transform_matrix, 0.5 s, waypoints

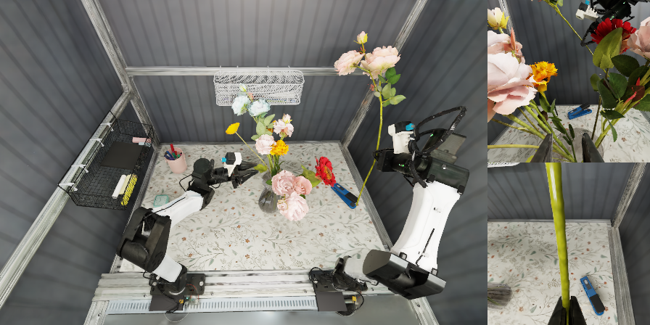R 316 -401 389, 83 12 -55, 8 -99 -9, 4. L 319 11 315, 15 -98 11, -98 -16 -13, 24. Camera -123 56 894, 63 -1 -78, -2 -100 0
right matrix: 0.558 0.084 0.826 0.316 -0.029 -0.992 0.121 -0.401 0.829 -0.092 -0.551 0.389; gripper: 0.004
left matrix: -0.145 -0.978 0.150 0.319 0.087 -0.164 -0.983 0.011 0.986 -0.130 0.109 0.315; gripper: 0.024

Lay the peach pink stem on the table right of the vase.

right matrix: 0.870 -0.056 0.490 0.315 -0.194 -0.953 0.235 -0.393 0.453 -0.299 -0.840 0.225; gripper: 0.000
left matrix: -0.421 -0.891 -0.168 0.296 0.089 0.144 -0.986 -0.001 0.903 -0.430 0.018 0.239
